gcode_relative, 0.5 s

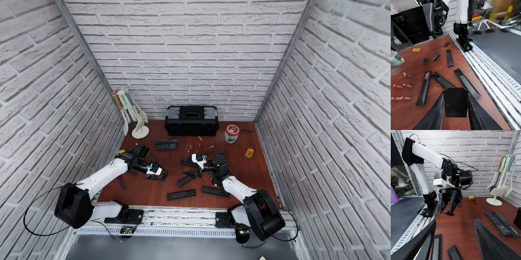R 207 -35 242, 1 100 0, 100 -1 -1, 69. L 173 81 180, -20 -87 -46, -94 31 -16, 39. Camera -112 -102 932, 63 2 -77, 3 -100 -1

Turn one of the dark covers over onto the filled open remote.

T1 G91 G1 X0.0 Y0.0 Z0.0 A0.0 B0.0 C0.0 S70.2
T2 G91 G1 X16.5 Y-22.1 Z40.6 A-16.5 B9.8 C6.6 S28.7
